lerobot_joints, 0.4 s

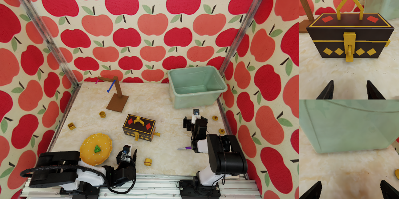R joints -2 93 19 50 4 -6, 381 -329 78, 91 -11 -40, -6 -99 13, 93. L joints -82 93 19 31 -60 -40, 179 53 62, 90 -24 -35, -26 -97 0, 51. Camera -87 -64 885, 61 2 -79, 1 -100 -1
{"right_j1.pos": -2.1, "right_j2.pos": 93.0, "right_j3.pos": 19.2, "right_j4.pos": 50.1, "right_j5.pos": 3.9, "right_j6.pos": -6.4, "right_grip.pos": 100, "left_j1.pos": -82.4, "left_j2.pos": 93.1, "left_j3.pos": 18.7, "left_j4.pos": 30.9, "left_j5.pos": -60.4, "left_j6.pos": -39.6, "left_grip.pos": 54}

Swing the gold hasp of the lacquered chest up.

{"right_j1.pos": -2.1, "right_j2.pos": 93.0, "right_j3.pos": 19.2, "right_j4.pos": 50.1, "right_j5.pos": 3.9, "right_j6.pos": -6.4, "right_grip.pos": 100, "left_j1.pos": -74.8, "left_j2.pos": 101.7, "left_j3.pos": 18.3, "left_j4.pos": 50.8, "left_j5.pos": -51.4, "left_j6.pos": -29.3, "left_grip.pos": 54}
